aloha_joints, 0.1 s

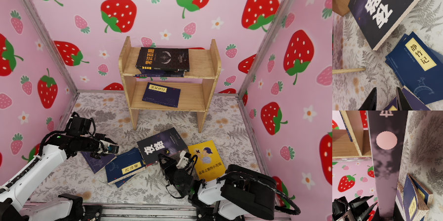R joints 65 83 9 62 30 96, 217 -44 125, 81 55 -18, -15 -10 -98, 11. L joints -11 65 48 -44 31 88, 242 169 162, 30 -59 -75, -88 14 -46, 28. Camera -120 -62 872, 64 0 -77, 1 -100 1
[-0.192, 1.136, 0.833, -0.764, 0.539, 1.530, 0.30, 1.136, 1.455, 0.165, 1.085, 0.518, 1.672, 0.12]

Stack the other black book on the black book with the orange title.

[-0.192, 1.136, 0.833, -0.764, 0.539, 1.528, 0.29, 1.142, 1.444, 0.182, 1.064, 0.526, 1.675, 0.00]
